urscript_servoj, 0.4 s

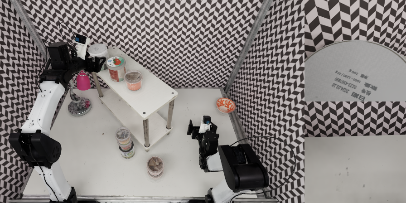R joints 4 91 14 68 5 2, 377 -297 127, 98 -4 -18, -4 -100 0, 90. L joints -2 109 120 -27 23 8, 557 219 415, 87 -42 -26, -44 -90 -2, 89. Camera -107 -48 883, 64 0 -77, 0 -100 -1
servoj([0.0633, 1.5880, 0.2465, 1.1783, 0.0935, 0.0270]) # right
rq_move(0) # right
servoj([-0.0353, 1.9000, 2.0974, -0.4671, 0.3993, 0.1368]) # left
rq_move(3) # left

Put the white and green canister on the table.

servoj([-0.0576, 1.9610, 2.1561, -0.4494, 0.3660, 0.1087]) # left
rq_move(0) # left
